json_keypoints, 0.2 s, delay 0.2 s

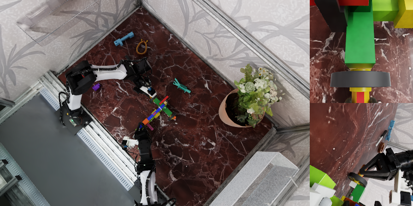R 207 -23 92, 49 75 -45, 6 48 87, 23. L 363 77 37, 1 -71 -71, -100 -2 1, 17. Camera 179 -152 1166, 15 15 -98, 71 -70 0
{"right": {"points": [148.0, -113.2, 146.1, 205.4, -33.7, 73.5, 208.0, -12.9, 111.3]}, "left": {"points": [362.1, 161.6, 121.9, 344.7, 76.6, 37.0, 381.2, 77.2, 36.8]}}

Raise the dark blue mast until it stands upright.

{"right": {"points": [155.0, -113.2, 165.3, 207.1, -29.2, 94.1, 214.1, -12.1, 131.7]}, "left": {"points": [362.1, 161.5, 122.0, 353.0, 76.7, 36.9, 373.0, 77.0, 36.8]}}
